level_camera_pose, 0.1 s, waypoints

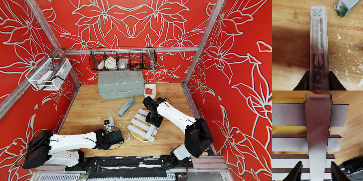R 100 744 347, 0 100 -1, 87 -1 -50, 49. L -201 791 292, -11 82 56, 98 1 18, 32. Camera 859, -2 74 67, 100 3 0
R525686337500600499587499450049 L450698323489582556598501518032

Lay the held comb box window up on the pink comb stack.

R525688336500600498587499450050 L450699323488582556598502518025
